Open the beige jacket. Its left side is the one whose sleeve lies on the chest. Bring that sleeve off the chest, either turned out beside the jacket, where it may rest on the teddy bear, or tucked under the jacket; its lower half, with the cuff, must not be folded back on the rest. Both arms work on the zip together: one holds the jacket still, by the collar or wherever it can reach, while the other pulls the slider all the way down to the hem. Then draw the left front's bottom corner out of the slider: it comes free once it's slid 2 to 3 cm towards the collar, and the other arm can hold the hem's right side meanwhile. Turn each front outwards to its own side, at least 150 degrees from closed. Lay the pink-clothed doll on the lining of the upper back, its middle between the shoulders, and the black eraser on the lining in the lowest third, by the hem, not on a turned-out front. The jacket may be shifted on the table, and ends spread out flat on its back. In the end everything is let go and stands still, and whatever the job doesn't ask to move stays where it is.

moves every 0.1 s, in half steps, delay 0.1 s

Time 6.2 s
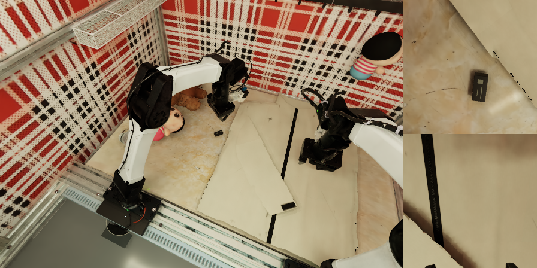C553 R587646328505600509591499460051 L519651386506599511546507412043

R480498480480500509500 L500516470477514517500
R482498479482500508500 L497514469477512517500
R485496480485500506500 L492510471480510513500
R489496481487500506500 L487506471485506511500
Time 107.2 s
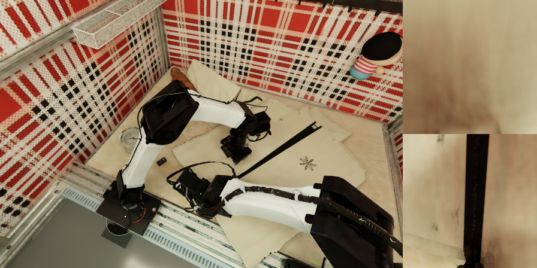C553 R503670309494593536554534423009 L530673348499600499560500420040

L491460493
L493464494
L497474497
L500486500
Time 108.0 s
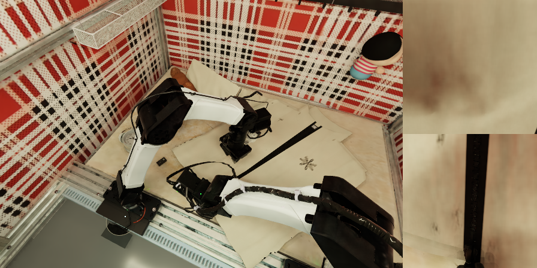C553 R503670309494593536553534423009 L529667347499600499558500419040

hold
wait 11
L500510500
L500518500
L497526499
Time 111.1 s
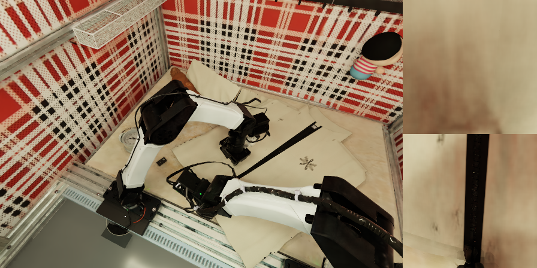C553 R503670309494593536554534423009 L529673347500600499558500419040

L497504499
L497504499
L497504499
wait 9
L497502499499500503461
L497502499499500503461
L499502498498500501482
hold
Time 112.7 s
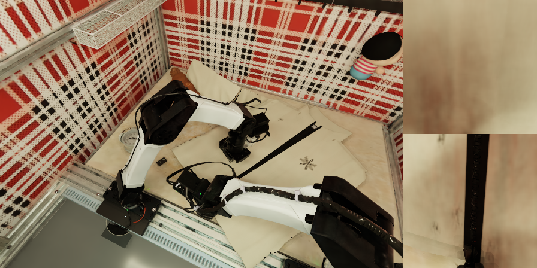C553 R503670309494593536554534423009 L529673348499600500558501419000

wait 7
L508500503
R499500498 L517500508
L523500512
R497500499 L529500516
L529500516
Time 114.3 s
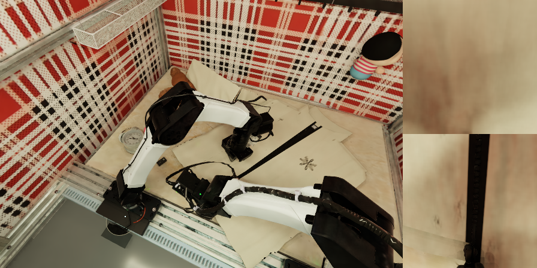C553 R503670309494593537554534423009 L530673348493600497558502419000

R497502497 L533502521503500488500
R497502497 L528502518503500488500
R497502497 L528502518503500488500
R498504496 L528502518503500488500
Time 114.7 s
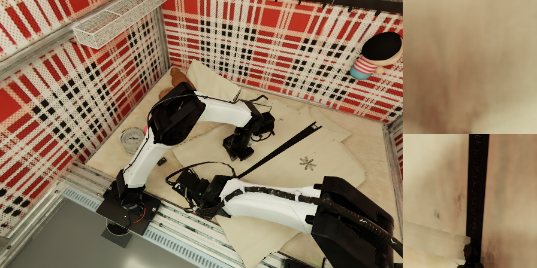C553 R503670309495593537553534423009 L531673349493600497558502419000

R498504496 L528502518503500488500
R498504496 L528502518503500488500
R498504496 L528502518503500488500
R498504496 L528502518503500488500
R498504496 L528502520503500488500
R498504496 L528502520504500489500
R498504496 L528502518504500489500
R499504498 L528502518503500488500
L528502518505500487500
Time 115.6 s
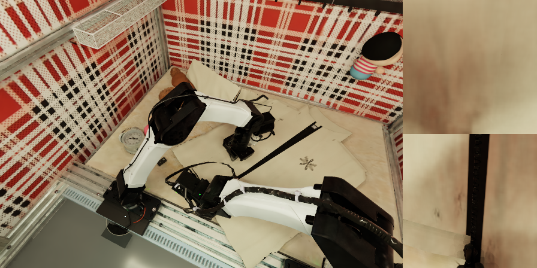C553 R502670309494593537554534423009 L531673349492600497558502419000

L530502518505500487500
L528502518505500487500
R501490497503498503493 L528502518505500487500
R502478495509498507493 L528502518505500487500
R506466493516498511493 L527498517492498477500
R508454492519496514493 L526494515481494467500
R509446492522498515493 L525490513471492458500
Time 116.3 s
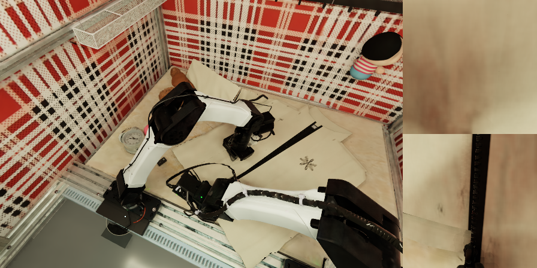C553 R502667308490590542553540425009 L531673349495600493559497420000

R510450489522498515493 L526486509468492453500
R513458485521498513493 L525480507468494453500
R514460487521498513493 L523476503468494453500
R515460485521498513493 L527458506468496453500
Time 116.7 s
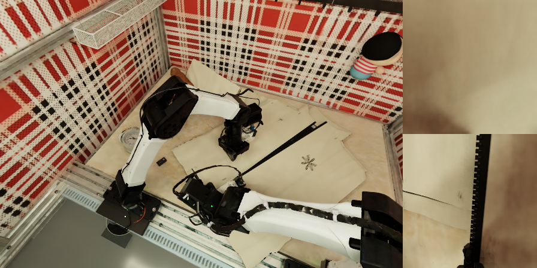C553 R503660306484585551551551431009 L531673349514596474563471428000

R517462484521498513493 L528440505468496451500
R517462484522498515493 L534422507468496451500
R518462486523500514493 L542404512468494446500
R514470496518502512493 L564398516469494444500
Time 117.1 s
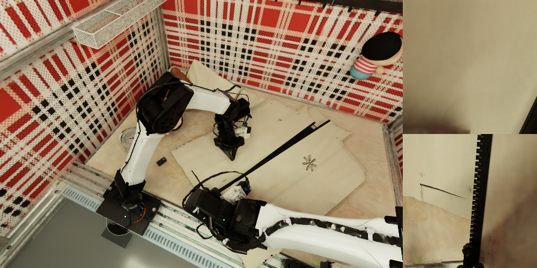C553 R505656301476579556550559437009 L531671349528586458562450439000

R513476510516504506493 L579396516468494442500
R513484520512508503493 L588406516468496446500
R515488520512508502493 L579428511468498453500
R517488519511508500493 L566442511470496461500
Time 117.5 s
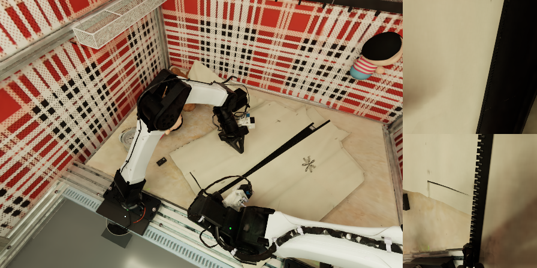C553 R504654300473577557549562439009 L541663352547571448552430451000

R517488519511508500493 L546446506480498469500
R516488517511508500493 L544440511485496470500
R515492513508506499493 L544438516487496471500
R512498508 L544442516488496473500
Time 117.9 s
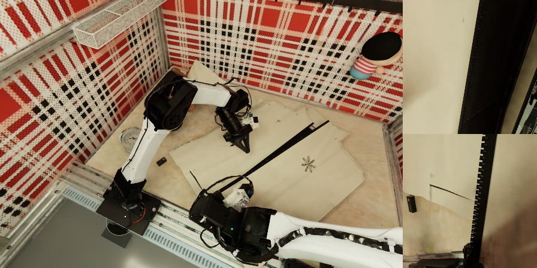C553 R505652301473575561547565441009 L545661351552562441547422459000

R508502503 L540448517489496474500
R504504500 L536450517491496474500
L536448517491496474500
L537446519491496474500
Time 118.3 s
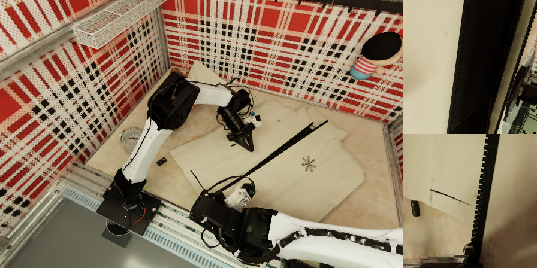C553 R506652302475574562547566441009 L548661352555557439544418464000

L534448518494496476500
L527450517498498479500
L521452513498498481500
L519452514501500482500
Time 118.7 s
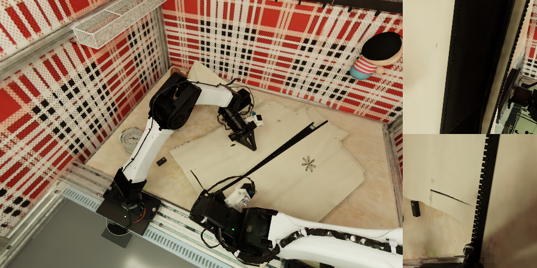C553 R506652302475574562547566441009 L550660352558552438542415468000

L516454513501500482500
L516456513502500484500
L511462510501500487500
L508472508502500490500
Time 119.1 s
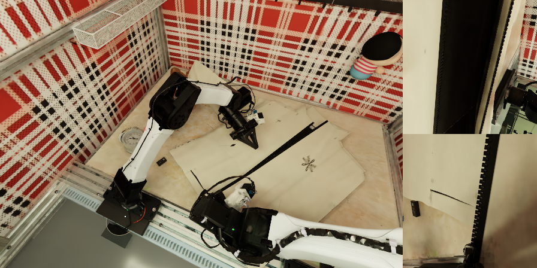C553 R506652302475574562547566441009 L552657353560550438539414468000

L504480505501500493500
L503484501
L503488501
L501488502
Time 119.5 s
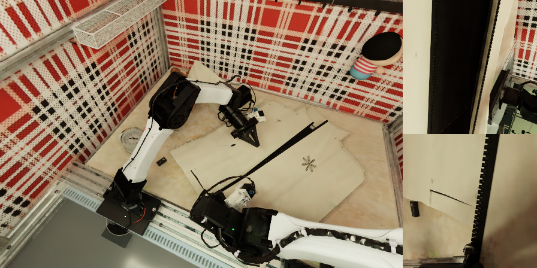C553 R506652302475574562547566441009 L552656354562548437537412469000

L501490502
L501490502
L500490500
L500490500
L500494500
hold
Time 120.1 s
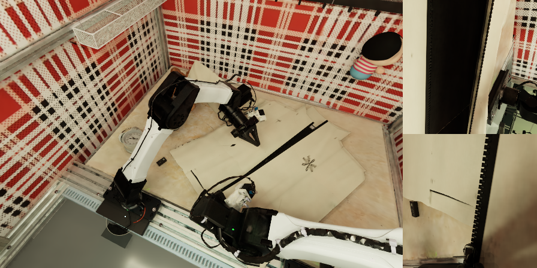C553 R506652302475574562547566441009 L553654354562548438536412468000

L500504500
L499506498
L499506498
L499506498
L499506498
L497506499
L497506499
L497504499
L514524483
L531544467
L545558452
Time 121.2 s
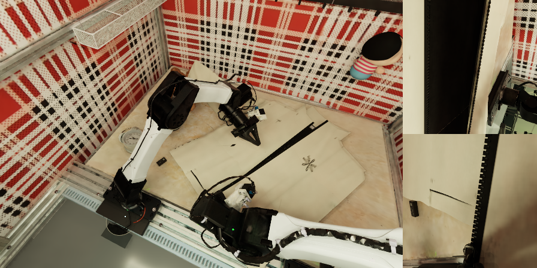C553 R506653301475574562547565441009 L553655354563548438535412468000

L553560446
L543546464
L540544476
L535546480500494504500
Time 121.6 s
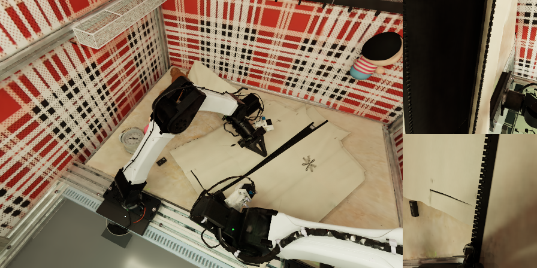C553 R506653301475574562547565441009 L560659345562547437533412467000

L532552479499494507500
L524550481499496507500
L522550480497498508500
L516550482498498510500
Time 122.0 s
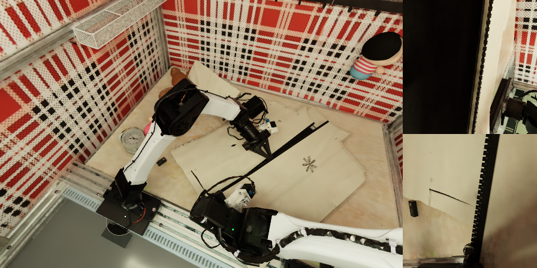C553 R506653301475575562547565441009 L564660343564546438532411467000

L515552480498498510500
R499496503 L516552478498498510500
R499496503 L516550476498500510500
R496496502 L516552476498500510500
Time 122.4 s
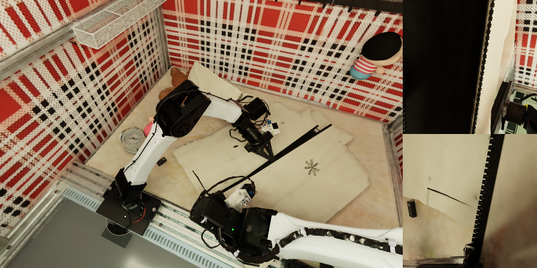C553 R506653301476575562548565440009 L566662342564547439533411467000

R496496502 L514552477498498510500
R496496502 L512546482497498508500
R496496500 L508546483497500508500
R496496500 L505546482498500510500
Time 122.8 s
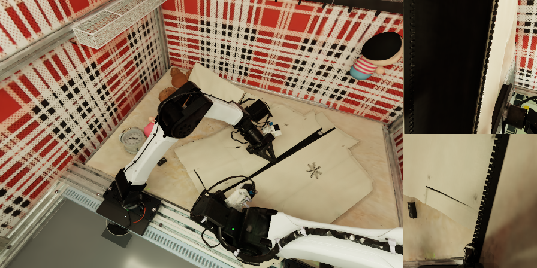C553 R506653302476575562547565440009 L568662341565546439533411467000

R496496500 L503546481498500510500
R498496501 L502542484498500510500
R498498501 L500540489497500508500
L498536495497498508500
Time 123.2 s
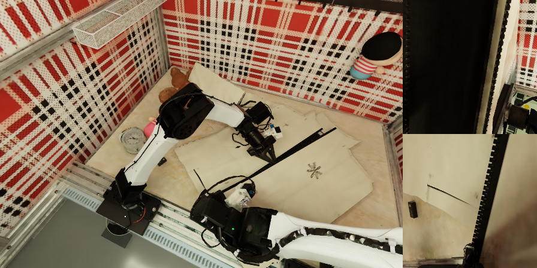C553 R506653302475575562547565441009 L568664339563547439534412467000

L499524498498498505500
L500508500
L503498501
L503496501
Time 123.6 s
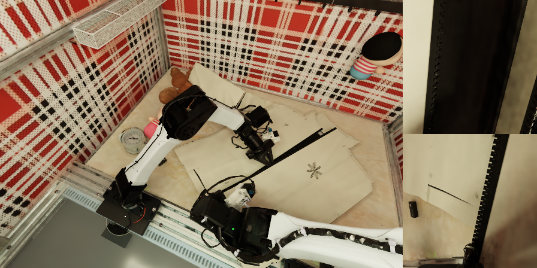C553 R506653302475574562547565441009 L568669339562548439537412469000

L502496499
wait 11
L503486492502508499500
L508474483502514499500
L517466473502514499500
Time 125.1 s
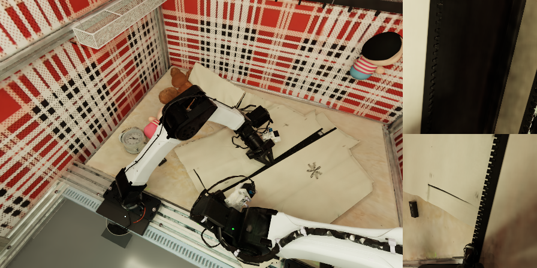C553 R506653302475574562547565441009 L569667339562549438536413467000

L516470462500512500500
L509478457497508503500
L508472459497504503500
L509470474
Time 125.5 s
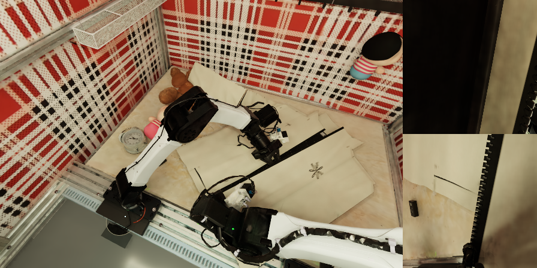C553 R506653302475574562547565441009 L571663333558549435534413465000

L506470489
L505470496
L504470498
L504470498
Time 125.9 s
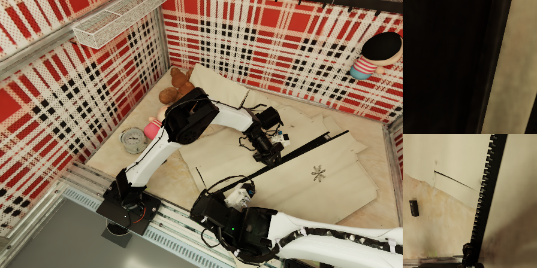C553 R506653302474574562547565441009 L572664331558549435536413466000

L504470498
L504470498
L504472498
L501482497
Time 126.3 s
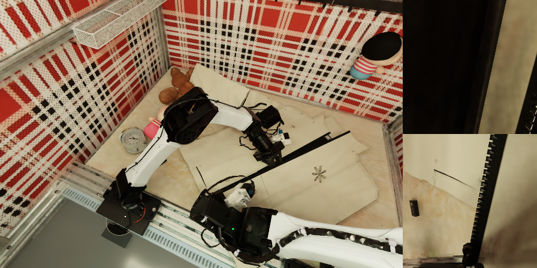C553 R506653302474574562547566441009 L572661332559549436535413465000

L501492497
hold
hold
hold
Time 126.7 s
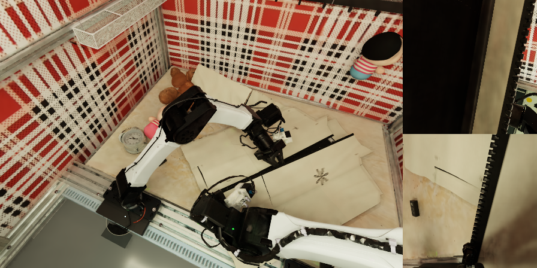C553 R506653302474574562547566441009 L572660332559549436535413465000

hold
R501498497499498498523
R501498497499496498523
R501496497499494498518
R500494496498494501500
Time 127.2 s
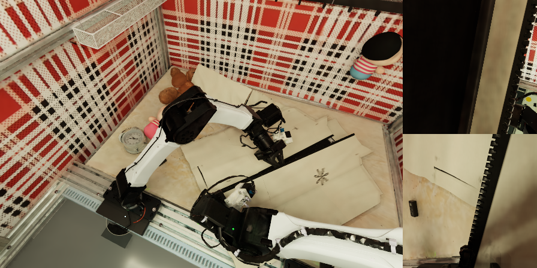C553 R506652302475574562548565441030 L572659331559549435534413465000

R504478483498492501500 L499504503
R509466470498492501500 L499506503
R507442475496490502500 L499506503
R502426484496488502500 L499506503
